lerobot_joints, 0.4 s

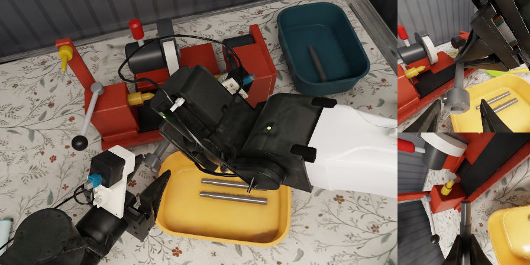R joints 48 91 70 -25 16 92, 320 -2 182, 63 34 -70, -49 -52 -70, 12. L joints -43 65 20 32 1 0, 263 57 168, 70 -67 -24, -69 -72 0, 51. Camera 61 -12 625, 48 -4 -88, -22 -97 -8
{"right_j1.pos": 48.4, "right_j2.pos": 90.8, "right_j3.pos": 69.7, "right_j4.pos": -24.9, "right_j5.pos": 15.5, "right_j6.pos": 91.5, "right_grip.pos": 13, "left_j1.pos": -42.5, "left_j2.pos": 65.5, "left_j3.pos": 19.7, "left_j4.pos": 32.2, "left_j5.pos": 0.9, "left_j6.pos": 0.4, "left_grip.pos": 55}

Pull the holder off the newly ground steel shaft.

{"right_j1.pos": 48.3, "right_j2.pos": 91.0, "right_j3.pos": 69.7, "right_j4.pos": -25.2, "right_j5.pos": 15.3, "right_j6.pos": 91.4, "right_grip.pos": 0, "left_j1.pos": -43.1, "left_j2.pos": 66.3, "left_j3.pos": 20.4, "left_j4.pos": 32.9, "left_j5.pos": -0.3, "left_j6.pos": 0.0, "left_grip.pos": 54}
